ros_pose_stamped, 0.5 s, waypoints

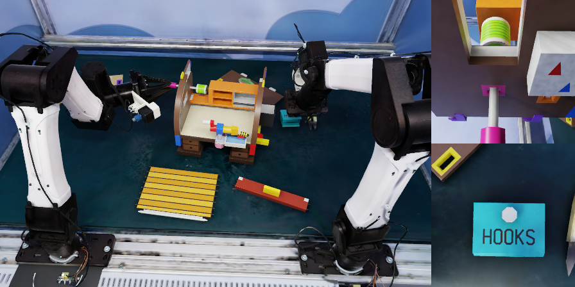R 387 -237 80, 47 5 -88, 10 -100 0, 35. L 411 129 142, 36 -93 0, 1 0 -100, 13. Camera -296 -34 686, 67 3 -74, 4 -100 0
right_pose: {position: {x: 0.3870, y: -0.2368, z: 0.0805}, orientation: {x: -0.968, y: -0.047, z: -0.245, w: 0.013}}
right_gripper: {position: 0.0352}
left_pose: {position: {x: 0.4113, y: 0.1294, z: 0.1416}, orientation: {x: -0.128, y: 0.694, z: -0.696, w: 0.132}}
left_gripper: {position: 0.0132}

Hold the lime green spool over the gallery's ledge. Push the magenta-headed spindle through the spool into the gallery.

right_pose: {position: {x: 0.3886, y: -0.2369, z: 0.0883}, orientation: {x: -0.965, y: -0.041, z: -0.258, w: 0.010}}
right_gripper: {position: 0.0362}
left_pose: {position: {x: 0.4111, y: 0.1272, z: 0.1417}, orientation: {x: -0.127, y: 0.694, z: -0.696, w: 0.132}}
left_gripper: {position: 0.0000}
